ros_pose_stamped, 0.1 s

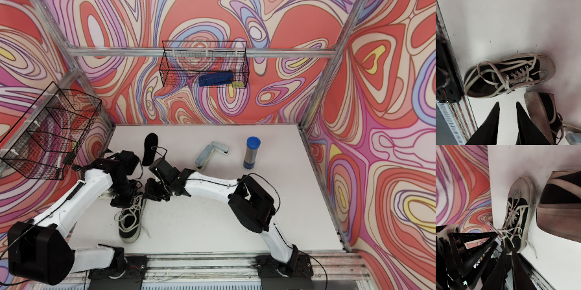R 227 223 130, -2 77 -64, 5 -64 -77, 7. L 204 283 126, 0 12 -99, 100 -2 0, 25. Camera -118 -57 873, 63 -1 -78, -1 -100 0
right_pose: {position: {x: 0.2269, y: 0.2226, z: 0.1296}, orientation: {x: -0.905, y: -0.026, z: -0.003, w: 0.425}}
right_gripper: {position: 0.0068}
left_pose: {position: {x: 0.2043, y: 0.2835, z: 0.1264}, orientation: {x: -0.714, y: -0.697, z: -0.043, w: 0.043}}
left_gripper: {position: 0.0251}

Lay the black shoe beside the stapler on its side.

left_pose: {position: {x: 0.1832, y: 0.2884, z: 0.1334}, orientation: {x: -0.683, y: -0.727, z: -0.051, w: 0.057}}
left_gripper: {position: 0.0252}
